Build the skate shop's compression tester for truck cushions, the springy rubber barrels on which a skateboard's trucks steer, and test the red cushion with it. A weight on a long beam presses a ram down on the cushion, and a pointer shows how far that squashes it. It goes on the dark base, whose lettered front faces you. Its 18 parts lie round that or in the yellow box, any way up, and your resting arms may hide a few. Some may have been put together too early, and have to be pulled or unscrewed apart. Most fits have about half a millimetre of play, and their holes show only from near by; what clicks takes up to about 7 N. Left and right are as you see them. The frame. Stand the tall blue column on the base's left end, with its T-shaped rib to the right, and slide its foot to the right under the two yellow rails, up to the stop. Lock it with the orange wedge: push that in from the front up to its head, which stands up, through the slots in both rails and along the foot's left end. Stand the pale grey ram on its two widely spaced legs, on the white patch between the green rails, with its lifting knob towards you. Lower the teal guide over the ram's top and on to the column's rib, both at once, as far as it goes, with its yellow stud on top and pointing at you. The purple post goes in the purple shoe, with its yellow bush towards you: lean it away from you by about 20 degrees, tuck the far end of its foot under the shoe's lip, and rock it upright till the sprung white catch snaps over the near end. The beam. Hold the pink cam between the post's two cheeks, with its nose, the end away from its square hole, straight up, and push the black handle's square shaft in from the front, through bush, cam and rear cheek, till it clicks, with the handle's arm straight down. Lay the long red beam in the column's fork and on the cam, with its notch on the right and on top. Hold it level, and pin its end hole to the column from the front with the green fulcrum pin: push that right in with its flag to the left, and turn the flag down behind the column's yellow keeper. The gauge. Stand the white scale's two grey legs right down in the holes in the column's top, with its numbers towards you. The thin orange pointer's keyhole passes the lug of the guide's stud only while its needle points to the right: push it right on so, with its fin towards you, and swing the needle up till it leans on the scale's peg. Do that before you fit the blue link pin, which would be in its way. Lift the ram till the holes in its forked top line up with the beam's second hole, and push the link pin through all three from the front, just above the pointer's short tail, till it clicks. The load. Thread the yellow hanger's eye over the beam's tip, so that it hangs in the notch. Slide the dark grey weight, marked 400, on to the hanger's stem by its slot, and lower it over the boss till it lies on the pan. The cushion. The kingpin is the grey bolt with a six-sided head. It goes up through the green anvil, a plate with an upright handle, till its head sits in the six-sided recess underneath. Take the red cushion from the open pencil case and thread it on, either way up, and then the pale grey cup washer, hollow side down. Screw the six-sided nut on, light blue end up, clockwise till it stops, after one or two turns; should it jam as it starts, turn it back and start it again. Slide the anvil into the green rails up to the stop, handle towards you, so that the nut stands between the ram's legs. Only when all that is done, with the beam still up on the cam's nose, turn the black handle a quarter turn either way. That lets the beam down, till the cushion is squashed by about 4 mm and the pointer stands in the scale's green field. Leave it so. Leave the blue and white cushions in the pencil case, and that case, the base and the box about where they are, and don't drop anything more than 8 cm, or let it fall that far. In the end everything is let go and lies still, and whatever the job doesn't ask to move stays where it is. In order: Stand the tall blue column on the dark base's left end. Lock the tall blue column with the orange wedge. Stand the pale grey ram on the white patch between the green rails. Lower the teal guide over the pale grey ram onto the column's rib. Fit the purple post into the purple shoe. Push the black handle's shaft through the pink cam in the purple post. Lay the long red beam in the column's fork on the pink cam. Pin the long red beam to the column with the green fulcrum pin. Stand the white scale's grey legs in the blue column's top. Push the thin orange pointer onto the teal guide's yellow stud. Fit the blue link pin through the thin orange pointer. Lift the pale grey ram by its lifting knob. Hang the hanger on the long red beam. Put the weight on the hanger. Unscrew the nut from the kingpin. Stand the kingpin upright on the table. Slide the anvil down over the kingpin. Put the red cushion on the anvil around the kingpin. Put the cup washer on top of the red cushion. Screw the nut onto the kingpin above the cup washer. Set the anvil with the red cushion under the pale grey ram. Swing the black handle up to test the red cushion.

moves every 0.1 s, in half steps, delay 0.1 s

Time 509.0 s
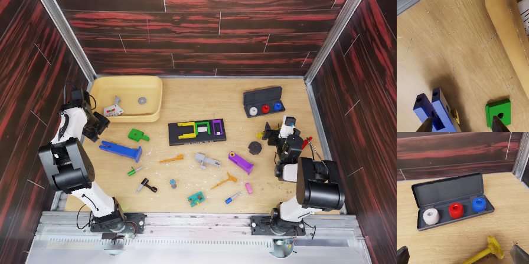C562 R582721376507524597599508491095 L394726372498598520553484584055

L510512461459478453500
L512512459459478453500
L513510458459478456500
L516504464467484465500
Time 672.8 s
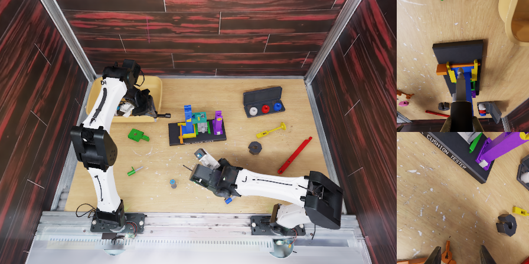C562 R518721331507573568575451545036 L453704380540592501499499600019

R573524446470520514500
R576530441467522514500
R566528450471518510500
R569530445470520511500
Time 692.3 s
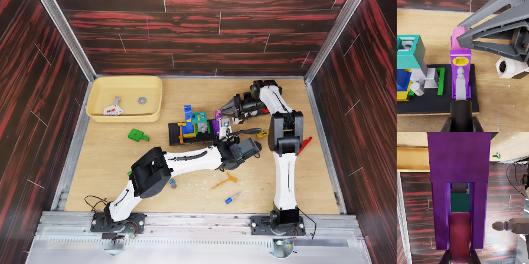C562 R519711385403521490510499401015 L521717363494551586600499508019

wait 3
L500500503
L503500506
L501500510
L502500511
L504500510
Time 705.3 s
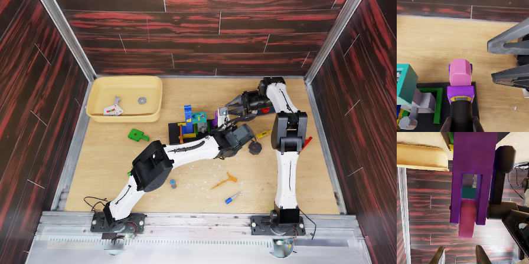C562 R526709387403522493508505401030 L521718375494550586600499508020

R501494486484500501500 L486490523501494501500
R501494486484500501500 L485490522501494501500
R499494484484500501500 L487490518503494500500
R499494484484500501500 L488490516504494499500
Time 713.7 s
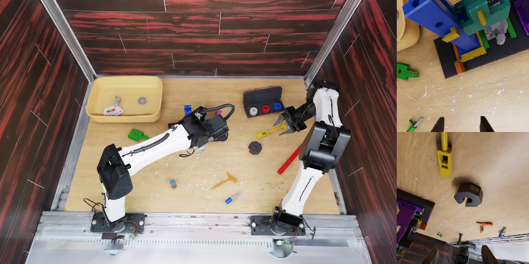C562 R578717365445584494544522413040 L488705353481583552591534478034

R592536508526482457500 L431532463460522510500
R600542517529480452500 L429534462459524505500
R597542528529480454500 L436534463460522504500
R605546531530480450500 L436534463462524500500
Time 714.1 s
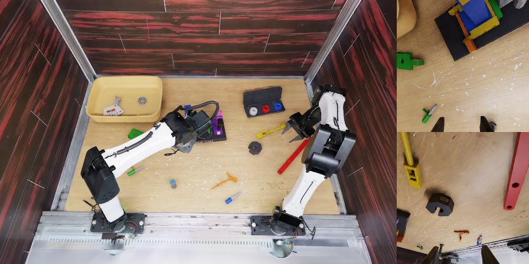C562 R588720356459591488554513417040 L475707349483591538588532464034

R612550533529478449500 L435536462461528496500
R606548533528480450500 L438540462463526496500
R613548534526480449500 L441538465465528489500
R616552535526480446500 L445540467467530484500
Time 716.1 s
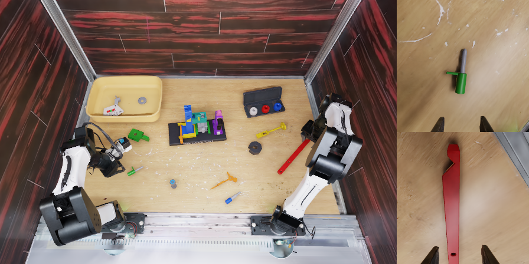C562 R613732355499600493570496428040 L419728333535593512564486425034

L502534485510514472500
L506530486508512473500
L510526488508510476500
L513522491507510478500
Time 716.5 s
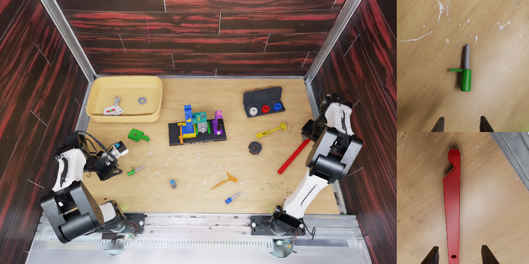C562 R614732356499600495570497428040 L416731332540590516559488420034

L512522489504508478500
L513522488502506476500
L513522488502506476500
L519518488501504477500
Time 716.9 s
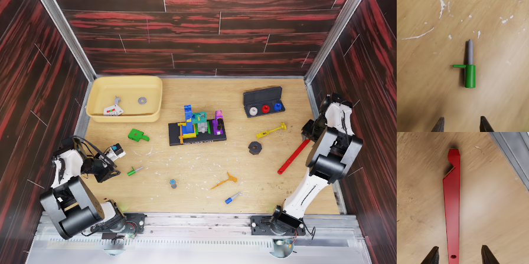C562 R614732356499600495570497428040 L413733332543588519556490418034

L523512490499504479500
L526510490498502480500
L526510490498502480500
L526510490497500481500
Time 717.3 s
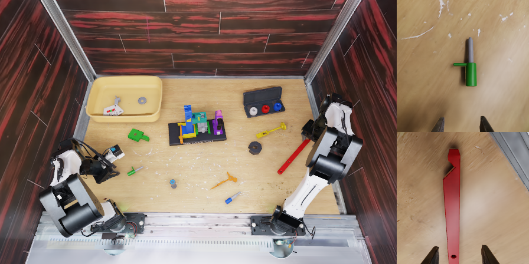C562 R614732356499600495570497428040 L413733332545587520554491416034

L526510490495500480500
L523508490496498484500
L514502495498498489500
L509498498500498494500
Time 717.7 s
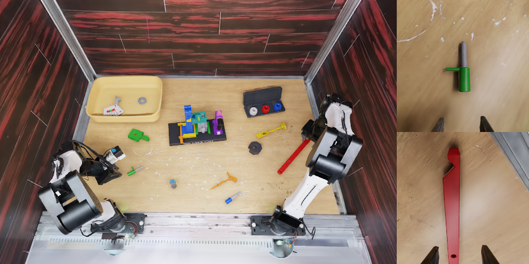C562 R614732356499600494570497428040 L415735330550585518553487417034

L504498499
hold
hold
hold
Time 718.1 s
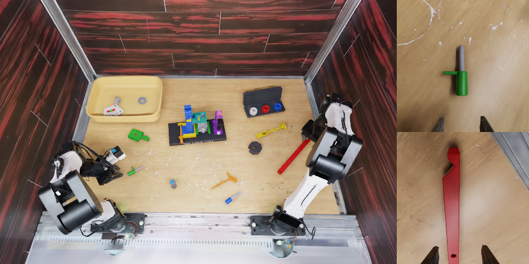C562 R614732356499600494570497428040 L416735330552583519554486417034

hold
R500520508504500499500 L514522503
R499538514507502499500 L527542508501502501500
R501538516507502499500 L524538511
R503538521509502498500 L517536522
R505540526510502496500 L513534529506496503500
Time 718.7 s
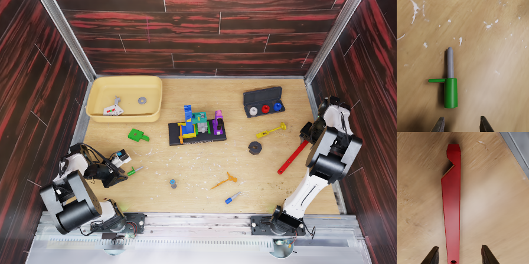C562 R613736356499600495570498428040 L420740329552583517552484416034

R503546521509502498500 L517538525
R502542520 L515532522
R502538520 L505518523504496502500
R501540516 L501508521
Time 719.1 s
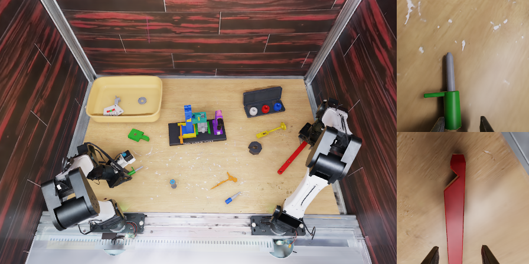C562 R614739357500600499569500428040 L423745330552584517552485416034

R498544510 L499504517
R497546506 L500502511
R498546507 L502502509
R500548506 L501502507
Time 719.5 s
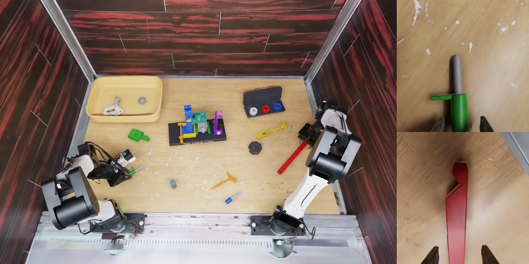C562 R614741358501600501569500428040 L422745332551584519554486417034

R498546504 L501502507
R498540504 L500502506
R496532504
R497528506
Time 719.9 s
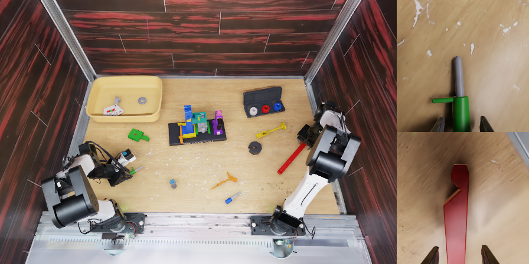C562 R614744358501600501569500428040 L423746332551584519554486417034

R496528504
R497528503
R496524501
R497514500
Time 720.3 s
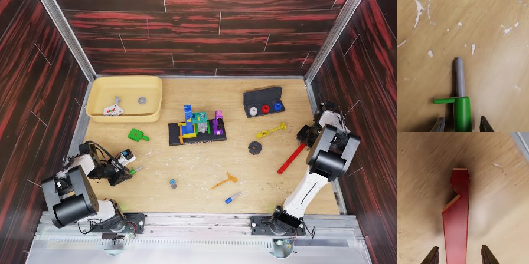C562 R614746359500600500569500427040 L423746333551584519554486417034

R499504501
hold
hold
hold
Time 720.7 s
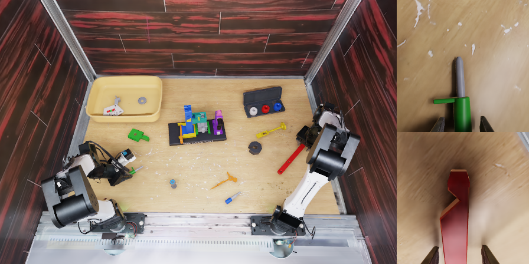C562 R614747359500600500568500427040 L423746333551584519554486417034

R496500501
R494500503499496501500
R494500503
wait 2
R501496501
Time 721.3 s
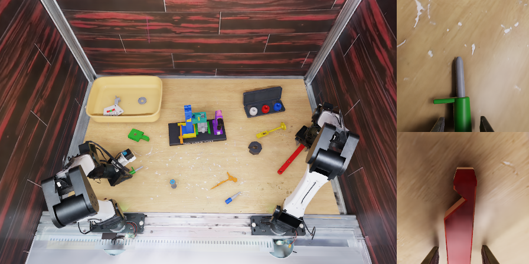C562 R613748359499600499569500427040 L423746333551584519554486417034

R501496501500498500460 L500498500500500500467
R501496501500498500460 L500498500500500500467
R501496501500498500482 L500498500500500500485
R501496501501498499482 L500498500500500500487
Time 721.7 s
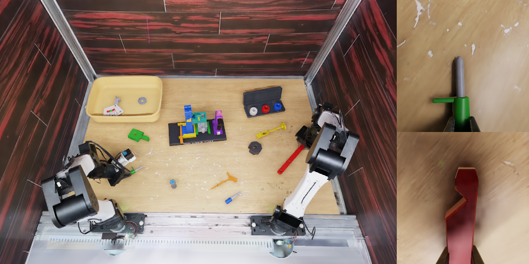C562 R613748359499600499569500427019 L423746333551584519554486417014

R501496501501500499482 L500498500500500500487
R501496501 L500498500500500500487
R501496501
R501496501
R501496501
R501496501
hold
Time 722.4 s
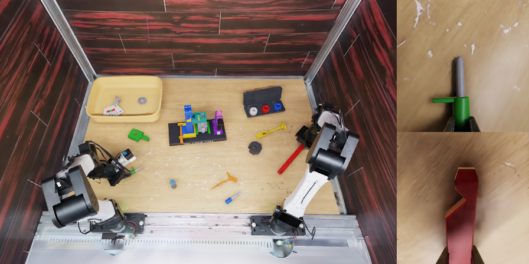C562 R613748359499600499569500428020 L423746333551584519554486417014

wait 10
R500470500 L500480500
R500444500 L500460500
R486420505507502502490 L500444500
R471408507514504506490 L503440494
R447418508519508512490 L506464486494500497490
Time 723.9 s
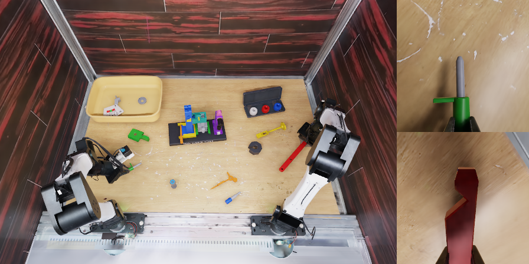C562 R614740360501600503569502428020 L422739335550584522554490416014

R430430510523510519490 L508486482492500497490
R432448511523510519490 L506502483492500497490
R426458511524512524490 L503504489493500498490
R426460514527514524490 L502504493
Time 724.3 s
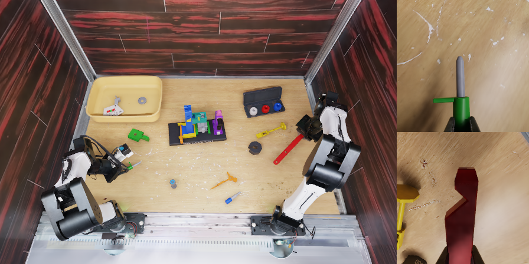C562 R605727363496599517566515427020 L422735333551584521554488416014

R434462520527514521490 L502504496
R432456527532514520490 L500504497
R431454531536514521490 L500504497
R439462529532514520490 L499504499
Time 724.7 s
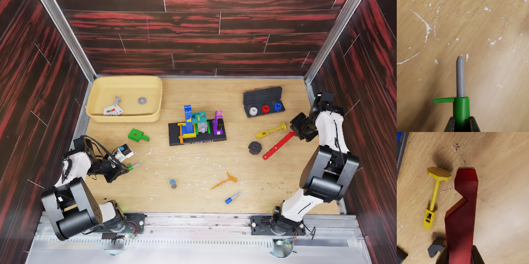C562 R594720364489595530560530426020 L423735333551584520553487416014

R438458533535514520490
R436454540539516521490
R442460537535514520490
R439454540537514520490
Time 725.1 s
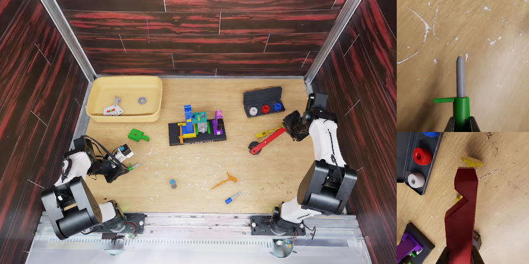C562 R584714366485588544553545429020 L423736333551584519553487417014

R437450544540516520490
R446458539536514518490
R442452543540514520490
R441448549546516520490
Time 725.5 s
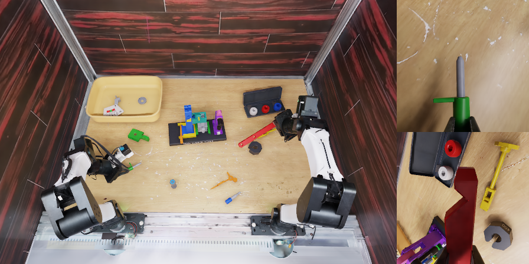C562 R574709368481580556547558433020 L423736333551584519553486417014

R451456545540514517490
R448448547543516517490
R450442555546520517490
R460448548542520513490
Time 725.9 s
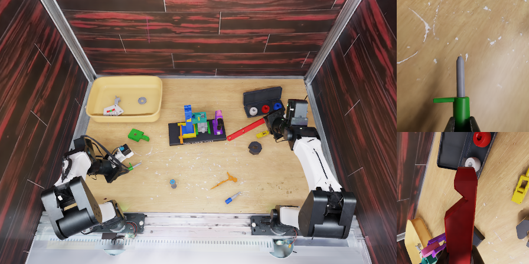C562 R563704372477568570537572442020 L423736333551584519553486417014

R453442549546520517490
R453436552552524518490
R466444545545522516490
R457436548549522518490
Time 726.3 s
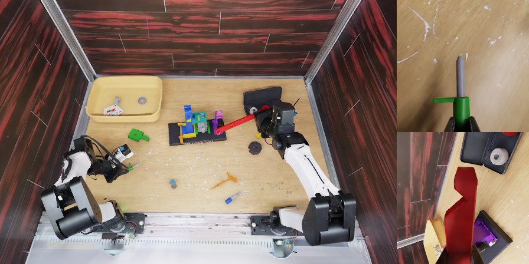C562 R554701375477557579530581450020 L423736333551584519554486417014

R455428552554526521490
R468436545549524518490
R457440545550522519490
R456442549553526522490
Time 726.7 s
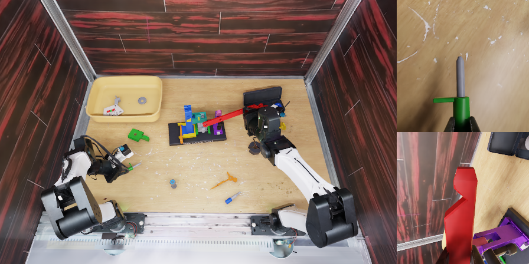C562 R542696378478540589521591465020 L423736333551584519554486417014

R469450543545524519490
R462448538546522520490
R470440536549524523490
R470444536549524523490
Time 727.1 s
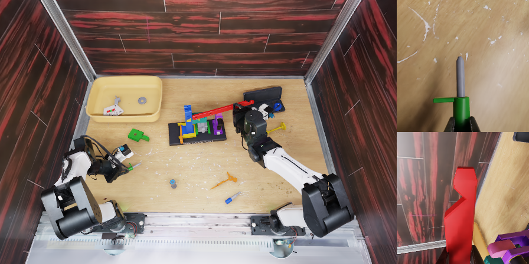C562 R533693383481524595514597478020 L423736333551584519554486417014

R471460527543520520490
R483466523539520519490
R499468517532518517490
R508476512525514515490
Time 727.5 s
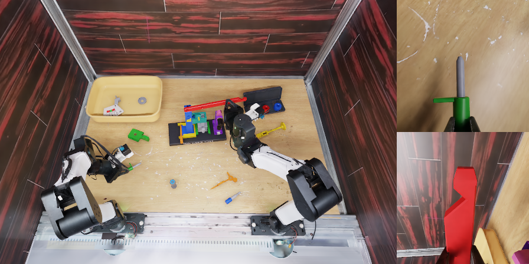C562 R527692386486511598508599490020 L423736333551584519554486417014

R514484506519510512490
R511494506517508509490
R507506505512506508490
R507510505511506506490
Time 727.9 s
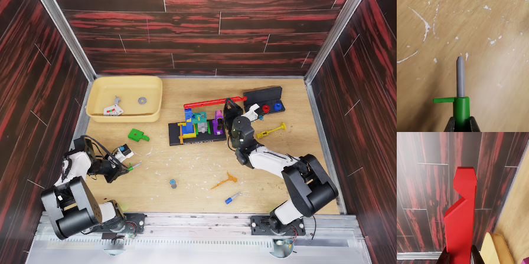C562 R527692387489505599505600496020 L423736333551584519554486417014

R507508505511504506490
R506504503511504506490
R506498503511504506490
R506494503511504506490
